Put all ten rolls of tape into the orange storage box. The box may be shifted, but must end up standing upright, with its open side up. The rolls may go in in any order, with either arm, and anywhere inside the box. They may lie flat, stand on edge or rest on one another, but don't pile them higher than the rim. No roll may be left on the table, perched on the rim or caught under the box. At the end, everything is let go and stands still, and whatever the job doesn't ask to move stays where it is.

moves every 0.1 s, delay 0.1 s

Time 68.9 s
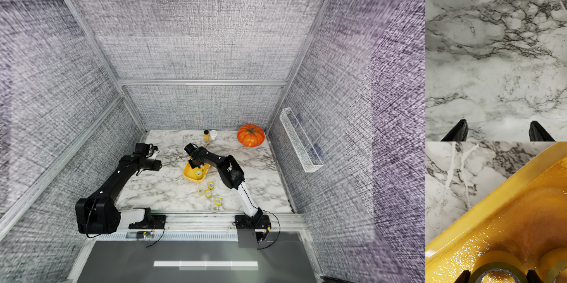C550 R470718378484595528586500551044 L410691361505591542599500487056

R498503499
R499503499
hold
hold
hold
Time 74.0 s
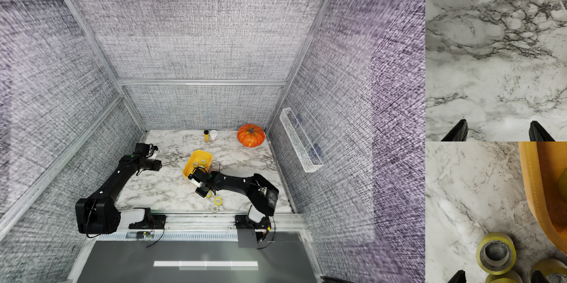C550 R484713329472595517551499586054 L410691361505591542599500487056

R494528501
R495531501
R496524501
R495517502
R495511502
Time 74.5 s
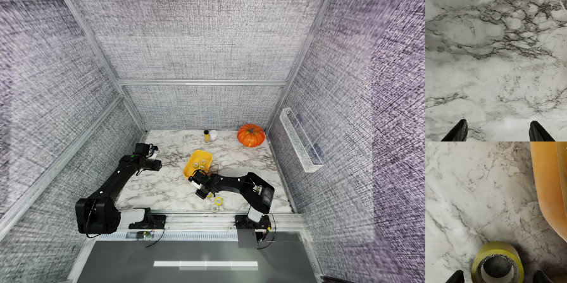C550 R483720329473595517550499586056 L410691361505591542599500487056

R497509501
R499509500
R500509499
R500510499
R501510499
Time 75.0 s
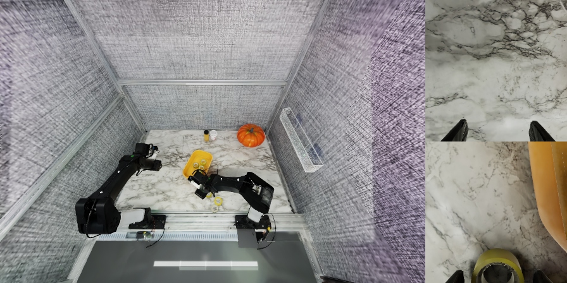C550 R482720330471594518550499586056 L410691361505591542599500487056

R501508499
R501504500
hold
hold
hold
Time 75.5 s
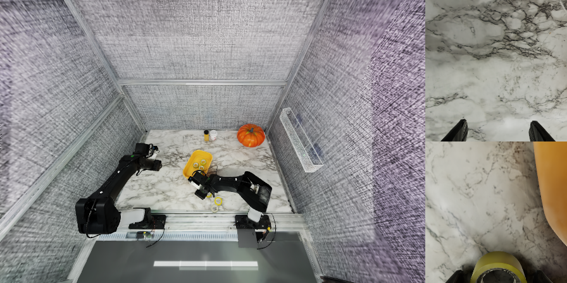C550 R482722330472595517551500586056 L410691361505591542599500487056

R500500500500500500473
R500500500500500500473
R500500500500500500485
R500500500500500500489
R500500500500500500489
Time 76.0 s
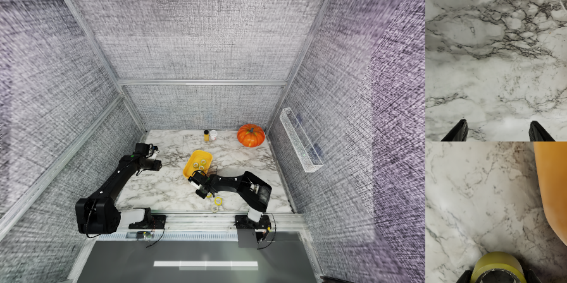C550 R482722330473595517551500586042 L410691361505591542599500487056

R500500500500500500489
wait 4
R499481501501499502490
R498462501502499503490
R498446502502499504490
R495432504503498505490
R491430513502496503490
R491435520500495499490
R485455536499493497490
